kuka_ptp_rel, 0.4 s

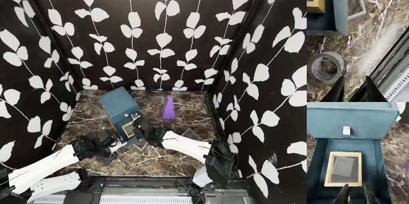R joints 58 86 63 -19 19 14, 274 23 189, 64 41 -65, 55 -83 2, 26. L joints -50 56 47 -62 0 3, 128 147 141, 19 -26 -95, -80 -60 0, 34. Camera -124 -57 904, 64 -1 -77, 1 -100 2

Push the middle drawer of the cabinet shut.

R: PTP_REL {A1 4.68, A2 -13.79, A3 -27.19, A4 25.92, A5 5.04, A6 -3.59}
R: GRIP(0.4)
L: GRIP(35.3)
